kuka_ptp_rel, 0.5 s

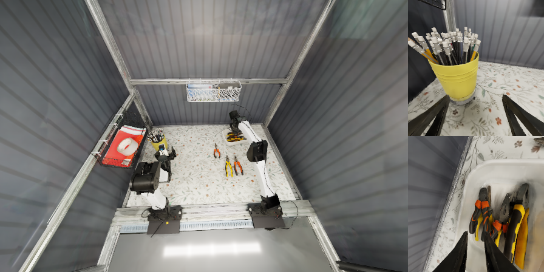R joints 12 150 149 -63 19 78, 594 -227 98, 46 -23 -86, -85 -39 -35, 25. L joints 1 99 19 70 -11 -3, 401 344 117, 96 21 -16, 22 -97 4, 89. Camera -119 76 884, 64 -2 -77, -4 -100 0

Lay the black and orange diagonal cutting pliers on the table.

R: PTP_REL {A1 -1.69, A2 4.75, A3 2.58, A4 -0.73, A5 -4.22, A6 -5.87}
R: GRIP(24.6)
